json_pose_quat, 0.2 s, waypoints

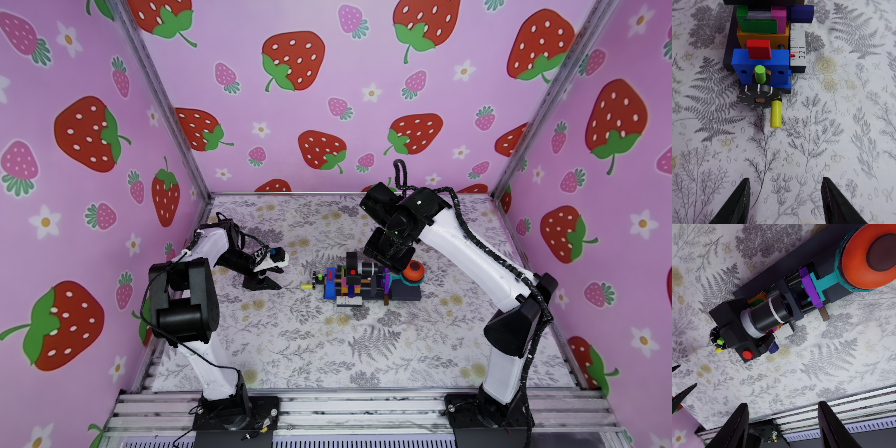R 285 -46 238, 14 16 -98, -51 -84 -21, 49. L 316 229 109, -2 -71 -71, -100 2 1, 50. Camera -123 66 883, 64 0 -77, -1 -100 0
{"right": {"position": [0.285, -0.046, 0.238], "rotation": [0.095, -0.957, 0.270, -0.049], "gripper": 0.049}, "left": {"position": [0.316, 0.229, 0.109], "rotation": [0.275, 0.649, -0.658, 0.265], "gripper": 0.050}}

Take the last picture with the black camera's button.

{"right": {"position": [0.284, -0.044, 0.231], "rotation": [0.096, -0.958, 0.268, -0.043], "gripper": 0.050}, "left": {"position": [0.306, 0.239, 0.130], "rotation": [0.269, 0.640, -0.670, 0.263]}}
